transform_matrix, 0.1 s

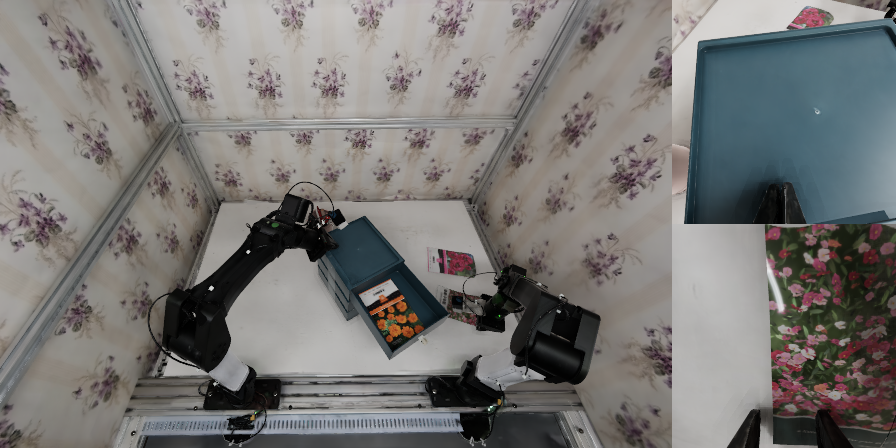R 190 -408 15, 2 4 -100, 94 -34 0, 33. L 341 52 233, 27 -69 -67, -93 -36 -1, 0. Camera -133 49 889, 65 0 -76, -1 -100 0
right matrix: 0.342 0.940 0.021 0.190 0.939 -0.342 0.045 -0.408 0.049 0.005 -0.999 0.015; gripper: 0.033
left matrix: 0.235 -0.933 0.272 0.341 -0.628 -0.360 -0.690 0.052 0.742 -0.008 -0.670 0.233; gripper: 0.000

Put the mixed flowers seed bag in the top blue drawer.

right matrix: 0.344 0.938 -0.031 0.177 0.937 -0.342 0.070 -0.403 0.056 -0.053 -0.997 0.007; gripper: 0.000
left matrix: 0.271 -0.927 0.261 0.338 -0.654 -0.376 -0.657 0.057 0.706 0.008 -0.708 0.219
